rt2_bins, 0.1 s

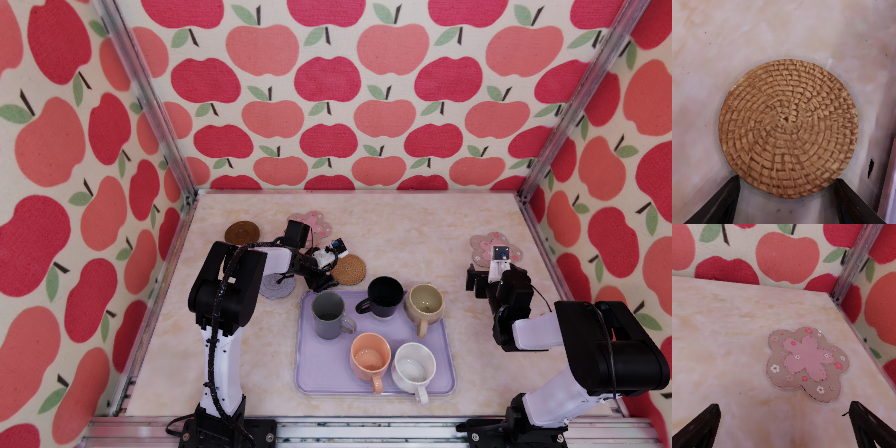R 380 -337 92, 92 -20 -35, -14 -97 18, 93. L 412 91 14, 25 -61 -75, -92 -39 1, 68. Camera -128 77 882, 64 0 -77, 0 -100 0

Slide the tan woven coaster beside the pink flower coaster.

0 128 128 128 128 128 128 0 129 123 128 129 129 142 72
